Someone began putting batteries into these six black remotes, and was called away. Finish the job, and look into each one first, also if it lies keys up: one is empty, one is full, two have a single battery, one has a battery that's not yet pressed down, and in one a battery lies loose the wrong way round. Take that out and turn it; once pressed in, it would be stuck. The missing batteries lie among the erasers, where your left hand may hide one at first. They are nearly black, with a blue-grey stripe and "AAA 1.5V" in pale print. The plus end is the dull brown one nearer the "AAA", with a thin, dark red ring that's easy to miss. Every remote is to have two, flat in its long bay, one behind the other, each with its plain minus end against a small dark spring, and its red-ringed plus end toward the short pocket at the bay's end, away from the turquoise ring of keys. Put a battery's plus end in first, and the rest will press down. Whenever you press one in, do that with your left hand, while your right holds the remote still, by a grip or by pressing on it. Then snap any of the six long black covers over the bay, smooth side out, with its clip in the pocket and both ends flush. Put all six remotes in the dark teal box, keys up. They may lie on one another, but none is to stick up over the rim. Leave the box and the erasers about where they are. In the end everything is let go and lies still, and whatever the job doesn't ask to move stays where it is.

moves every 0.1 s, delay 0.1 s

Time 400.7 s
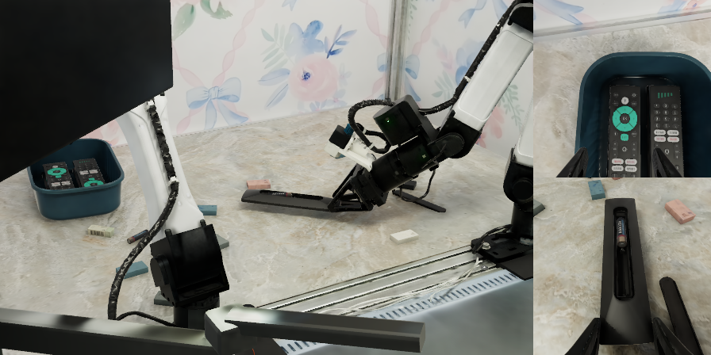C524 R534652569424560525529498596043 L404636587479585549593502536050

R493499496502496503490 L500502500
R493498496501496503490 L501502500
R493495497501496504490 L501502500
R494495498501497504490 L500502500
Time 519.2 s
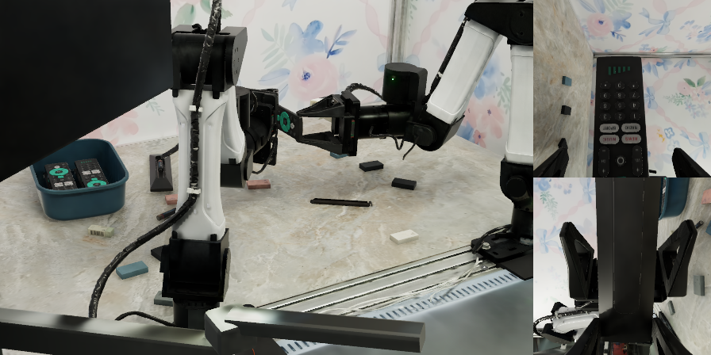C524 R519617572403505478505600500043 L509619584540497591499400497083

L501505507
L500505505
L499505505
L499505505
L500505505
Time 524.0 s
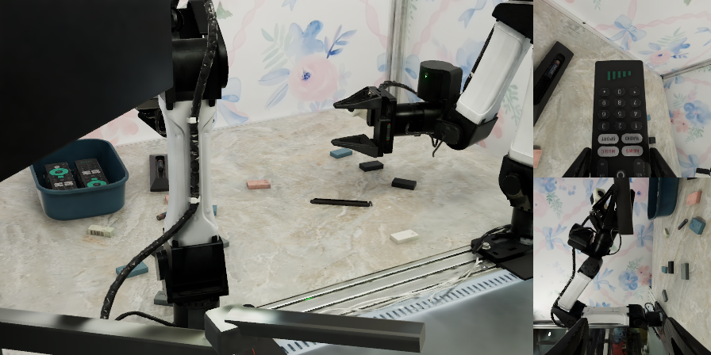C524 R535617575403505478505600501064 L466620588522544587562425523044

L454520498484501524490
L453518498484501524490
L452516499485500524490
L452516499485500524490
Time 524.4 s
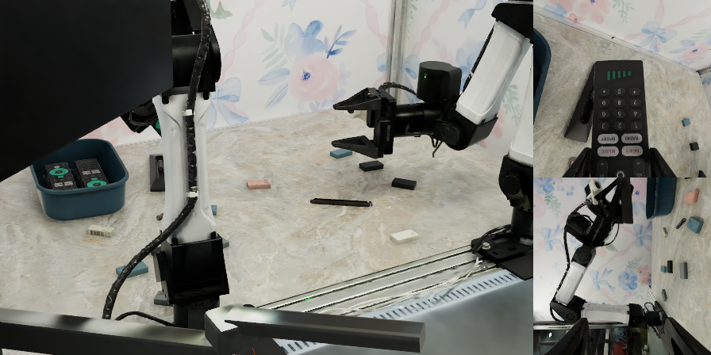C524 R535618575403506478506600500064 L452623590510558581578445530044

L452517498485500524490
L451519498485500524490
L451521497486500525490
L454523497487499523490
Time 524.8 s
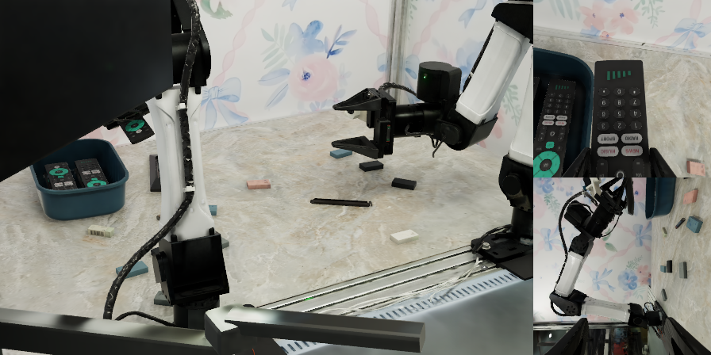C524 R535618575403506478506600500064 L438627592495568573589469534044

L459522497488499521490
L465519497490499518490
L473516498493499513490
L478513498496499508490
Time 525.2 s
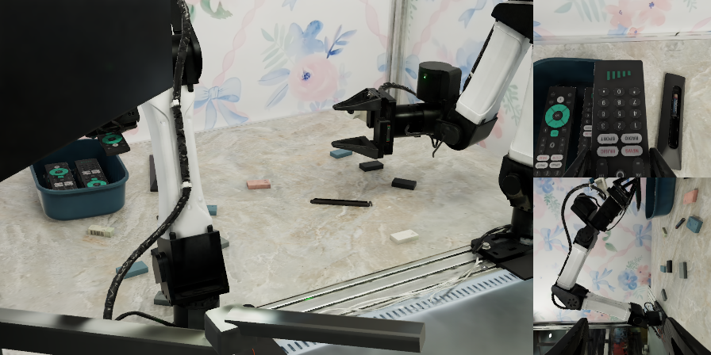C524 R535618575403506478506600500064 L428634592482573566593491536044

L482510500498498505490
L484508500500498504490
L486508500500498503490
L486508500
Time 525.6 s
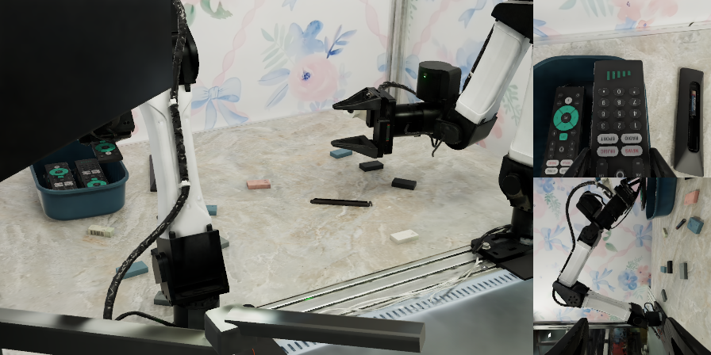C524 R534618575403506478506600500064 L425637592478574564594497535044

L487512498
L488514497
L489512497499498501490
L491510496
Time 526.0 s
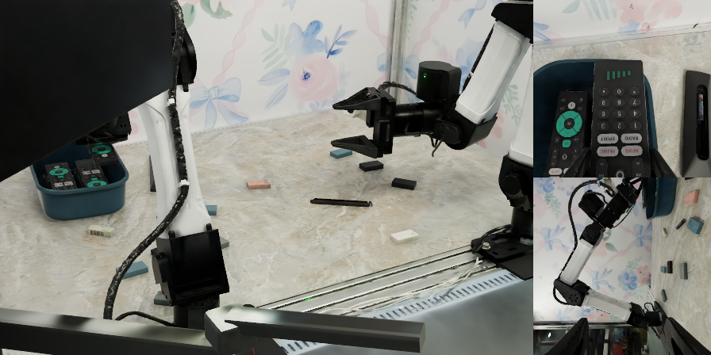C524 R534618575403506478506600500064 L423639593477573564594499535044

L493509495
L494509494498498499490
L494509494498498499490
L494509494498498499490
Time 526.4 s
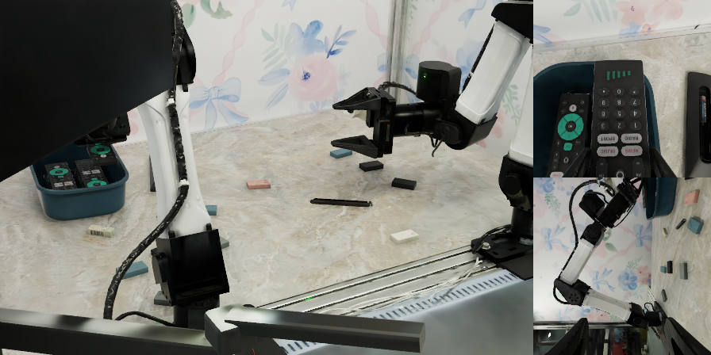C524 R534618575403506478506600500064 L422639593476572565594500535044

L495508495498498499490
L497507496
L499504498
hold
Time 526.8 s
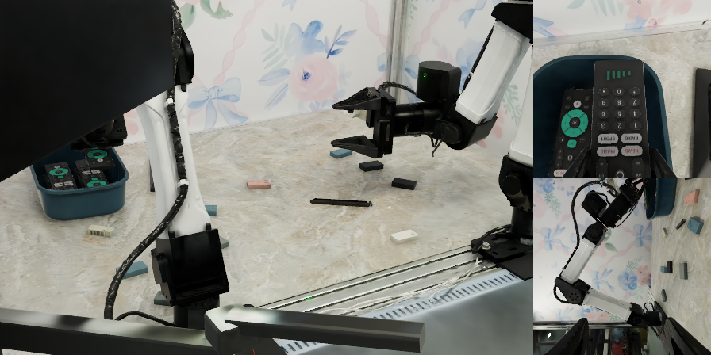C524 R534618575403506478506600500064 L421641592476574563593500536044

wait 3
L499510499498499498490
L498520498496499498490
L499527498495499497490
L499527498494499497490
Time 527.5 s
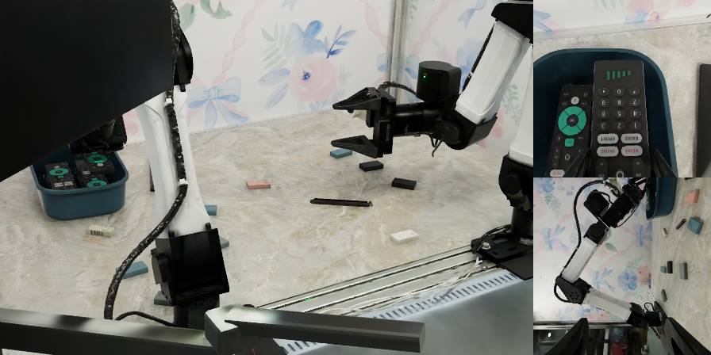C524 R534618575403506478506600500064 L421644591476575561593500536044

L500518499496500498490
L500511499
L500503500
hold
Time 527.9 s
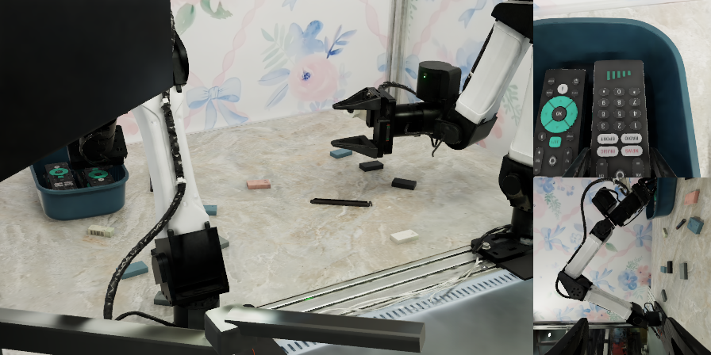C524 R534618575403506478506600500064 L421651591478579558593499537044

hold
hold
L500500500500500499514
L500500500500500499507
hold
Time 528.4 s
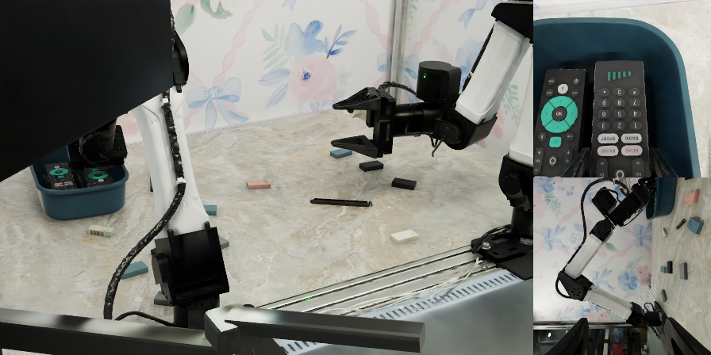C524 R534618575403506478506600500064 L421651591478578558593499537054

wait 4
L500494500500500500500
L500487501502500501500
L500484501
L500481502503500502500
L501465501
L501449502502501501500
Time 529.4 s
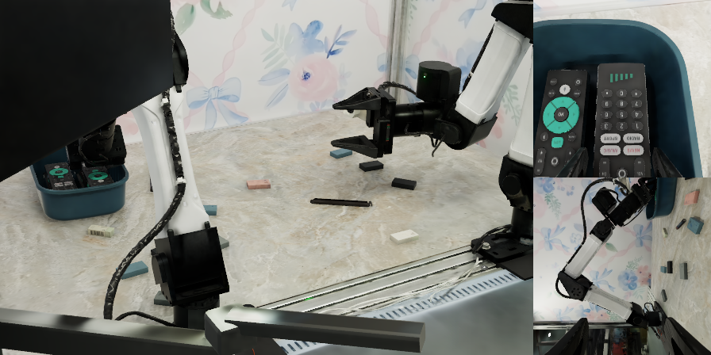C524 R534618575403506478506600500064 L420651590478579558593499537051

L506428503501503501500
L511414503500505501500
L526417502497507499500
L539429499493508498500
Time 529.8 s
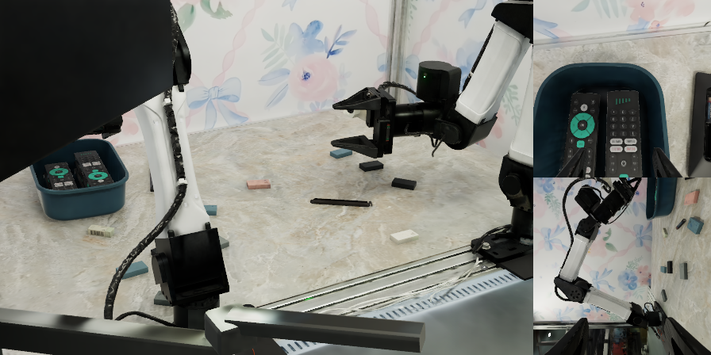C524 R534618575403506478506600500064 L419632594477577560593500537051

L553458499490509497500
L560482498489508496500
L557498496488506496500
L547511496490504497506
